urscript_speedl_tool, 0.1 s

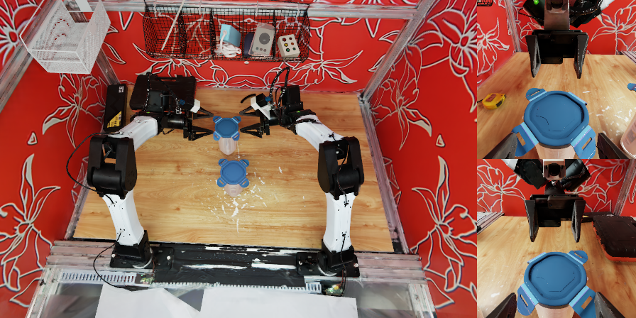R 23 732 552, -98 18 -2, -2 -1 100, 71. L -97 736 546, 98 18 4, 4 0 -100, 70. Camera 908, 1 88 48, 100 -1 0

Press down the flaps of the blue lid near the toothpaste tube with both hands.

speedl(in_tool([-0.003, 0.002, 0.002, 0.00, 0.00, 0.00]), a=5) # right
rq_move(65) # right
speedl(in_tool([0.000, 0.000, 0.000, 0.00, 0.00, 0.00]), a=5) # left
rq_move(65) # left
